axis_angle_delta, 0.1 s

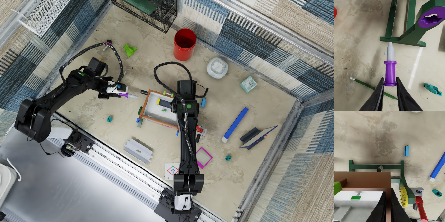R 379 -87 172, 21 4 -98, 25 -97 1, 9. L 292 221 85, 22 -54 -81, -93 -38 0, 24. Camera 163 -126 1189, 16 9 -98, 53 -85 0

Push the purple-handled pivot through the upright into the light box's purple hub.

right position: 0.0 0.0 0.0; gripper: 0.0
left position: -3.8 -1.0 1.5; rotation: -0.67 -0.10 -0.74 8.9; gripper: 0.1
